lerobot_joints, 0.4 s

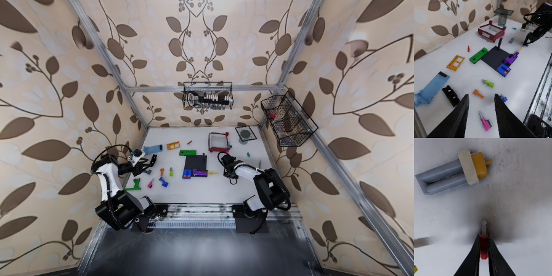R joints 27 84 38 -32 10 41, 236 -215 15, 25 -6 -97, -26 -97 0, 12. L joints 40 67 60 -81 56 87, 222 316 224, 56 -61 -57, -74 -67 -1, 41. Camera -140 -64 896, 64 2 -77, 1 -100 -2
{"right_j1.pos": 27.2, "right_j2.pos": 83.8, "right_j3.pos": 37.6, "right_j4.pos": -32.5, "right_j5.pos": 10.3, "right_j6.pos": 41.0, "right_grip.pos": 13, "left_j1.pos": 40.2, "left_j2.pos": 66.5, "left_j3.pos": 59.9, "left_j4.pos": -81.2, "left_j5.pos": 55.5, "left_j6.pos": 87.5, "left_grip.pos": 44}

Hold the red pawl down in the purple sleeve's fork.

{"right_j1.pos": 27.3, "right_j2.pos": 83.4, "right_j3.pos": 37.8, "right_j4.pos": -33.1, "right_j5.pos": 10.4, "right_j6.pos": 41.1, "right_grip.pos": 29, "left_j1.pos": 20.2, "left_j2.pos": 71.7, "left_j3.pos": 59.7, "left_j4.pos": -60.2, "left_j5.pos": 45.4, "left_j6.pos": 60.6, "left_grip.pos": 34}
